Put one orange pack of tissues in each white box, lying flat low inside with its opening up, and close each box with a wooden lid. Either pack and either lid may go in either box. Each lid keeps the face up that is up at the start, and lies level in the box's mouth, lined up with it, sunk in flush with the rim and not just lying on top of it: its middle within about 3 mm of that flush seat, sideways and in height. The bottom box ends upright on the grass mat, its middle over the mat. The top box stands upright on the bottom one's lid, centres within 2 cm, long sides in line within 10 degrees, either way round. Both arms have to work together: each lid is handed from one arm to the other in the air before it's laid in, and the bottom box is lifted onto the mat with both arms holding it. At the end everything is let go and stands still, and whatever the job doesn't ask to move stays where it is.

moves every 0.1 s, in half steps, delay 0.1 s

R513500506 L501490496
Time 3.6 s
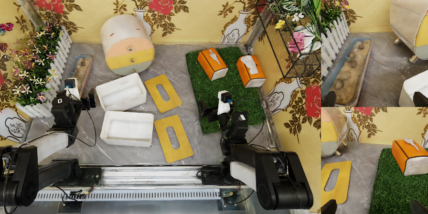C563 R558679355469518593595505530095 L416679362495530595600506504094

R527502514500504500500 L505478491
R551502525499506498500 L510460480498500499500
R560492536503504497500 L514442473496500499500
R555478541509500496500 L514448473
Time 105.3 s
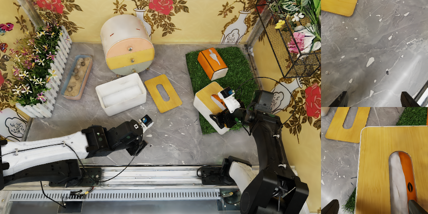C563 R565682341456572554579502561091 L485689311543583537566499425064

R496512501
R497508503
R498510501
R500512500
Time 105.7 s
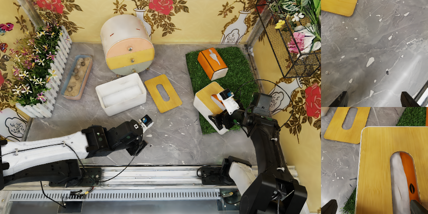C563 R565683341456570556579500561093 L485689311543583537566499425064

R503512503
R506512508
R504510507
R504504507
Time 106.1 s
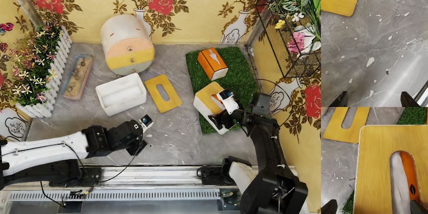C563 R565684341456571555579501561093 L485689311543583537566499425064

R504498507
R504498507
R505498505
R505498505
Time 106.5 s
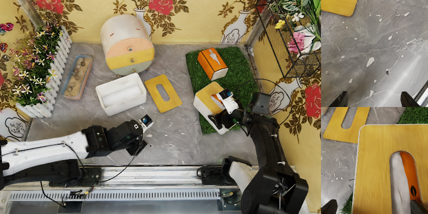C563 R565684342455571555579502561093 L485689311543583537566499425064

R505498504
R505498504
R505498504
R505498504
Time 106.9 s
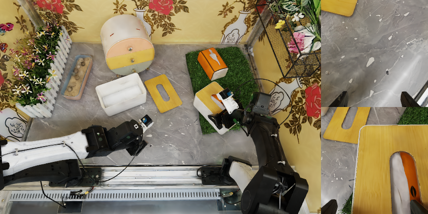C563 R565684342455570555579502562093 L485689311543583537566499425064

R503500503
R503500503
R503500503
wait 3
R500496500
R499492498
R497476497
R493462494
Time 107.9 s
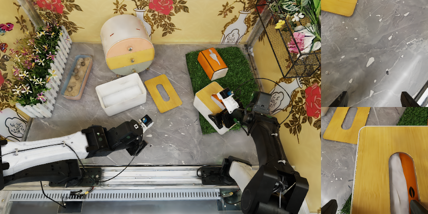C563 R565684343455570555579501562093 L485689311543583537566499425064

R471452494500496500490
R446454491498492501490
R422474490493484504479
R413490492490482505484
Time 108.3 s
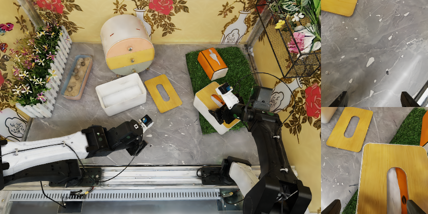C563 R561675344455569557575495565081 L485689311543583537566499425064

R421500494488482505491
R421502500491480504485
R419496508497476503485
R420492510499474502491
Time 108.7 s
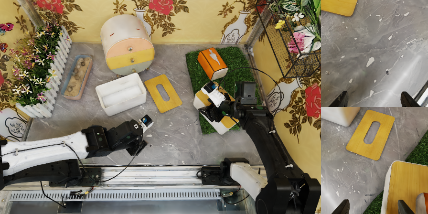C563 R547675344447571547565499576059 L485689311543583537566499425064

R416492509501472502485
R414490511501470502485
R417490507501470502492
R416490509501470502485
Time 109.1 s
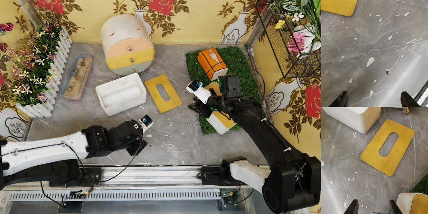C563 R534674345440571537551499586040 L485689311543583537566499425064

R412490508501468502486
R413492504501466502492
R412494502501464502500
R411494499501462504500
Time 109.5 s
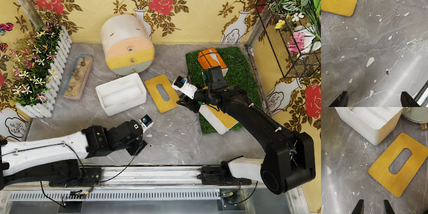C563 R521674348436572527537498593027 L485689311543583537566499425064

R411494498501462504500
R410496495500460506500
R407496492498460506500
R412498489497460503500
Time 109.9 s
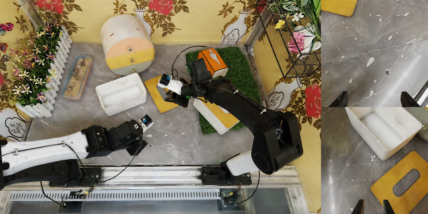C563 R507673351432571517520496598027 L485689311543583537566499425064

R411502485497460503500
R414506482493458502500
R419510479492460500500
R417512478492458500500
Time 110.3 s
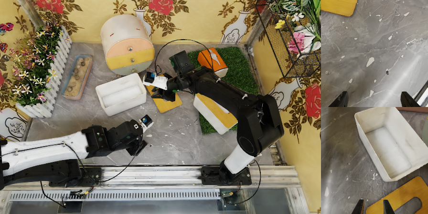C563 R493672354429570506501493600027 L485689311543583537566499425064

R418514474490456499500
R422514474490458499500
R429516471488460499500
R441516467488464497500
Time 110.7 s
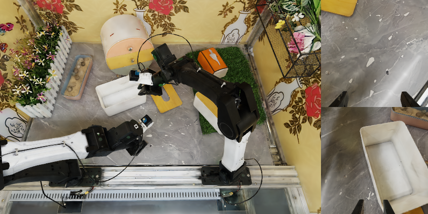C563 R480673357429570496485491598027 L485689311543583537566499425064

R450516465487468496500
R460516464487472496500
R471516465485476496500
R479516465485480496500
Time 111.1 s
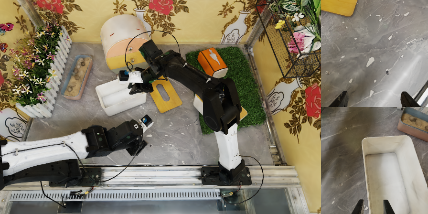C563 R470673357431571486470489595027 L485689311543583537566499425064

R483516466485482496500
R483516464485484496500
R483516464484486498500
R483516464484486498500
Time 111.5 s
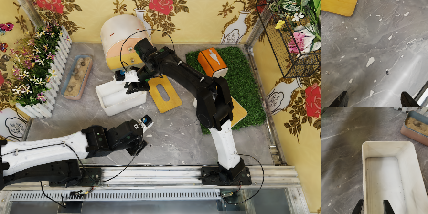C563 R466674358432571482464489593027 L485689311543583537566499425064

R485516466484486498500
R488514470485488496500
R493516467485490496500
R498516464483492495500
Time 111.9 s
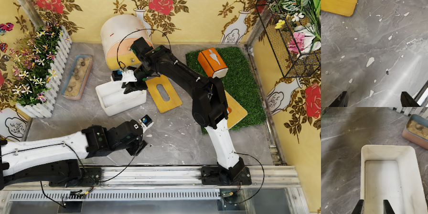C563 R464674358433571480460489591027 L485689311543583537566499425064

R500516465482494497500
R499514468484494498500
R499514468484496498500
R499514473486496498500
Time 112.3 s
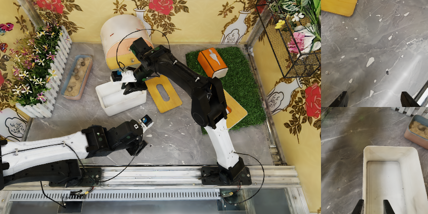C563 R464674357434571477459491591027 L485689311543583537566499425064

R499510481490498497500
R503510488492500498500
R504508495
R504506499
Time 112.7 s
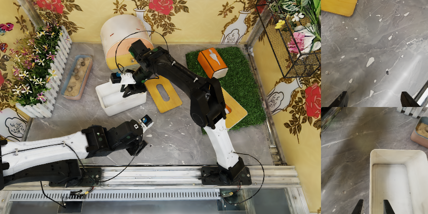C563 R463675354434570473457495590027 L485689311543583537566499425064

R502504501
hold
hold
R501498504
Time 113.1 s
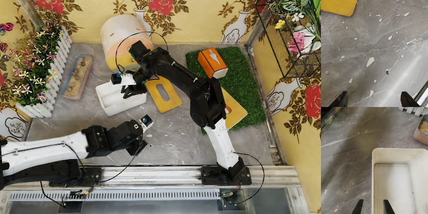C563 R464676353435570472457496590027 L485689311543583537566499425064

R499498504
R499498504
R499498504
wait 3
R501506502
R502516501
R502536499502498501500
R501552498
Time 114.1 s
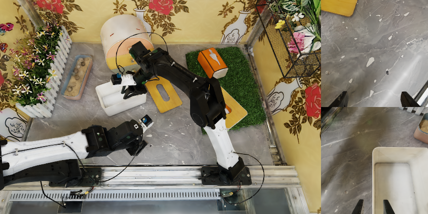C563 R464678353435571471457498590027 L485689311543583537566499425064

R498552501
R495550505507498504500
R494542507507498506500
R493540509507498504500
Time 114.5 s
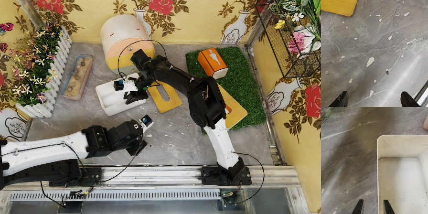C563 R465687352436571470457500590027 L485689311543583537566499425064

R494528507507498504500
R494520507505498504500
R496512505
R497508503
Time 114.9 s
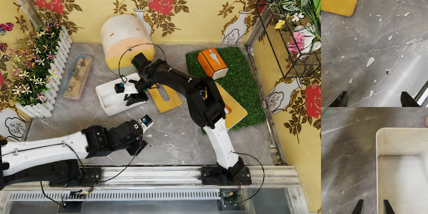C563 R464691352435571471457498590027 L485689311543583537566499425064

R498506501
R499506502
R500506500502498501473
R500506500502498501473
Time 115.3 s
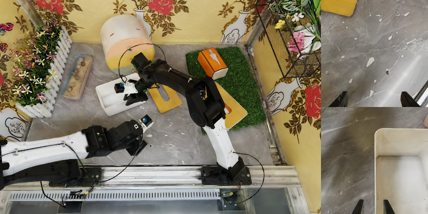C563 R464691353435571472457497590018 L485689311543583537566499425064

R500506500502498501490
R501508498
R502508499
R502506499
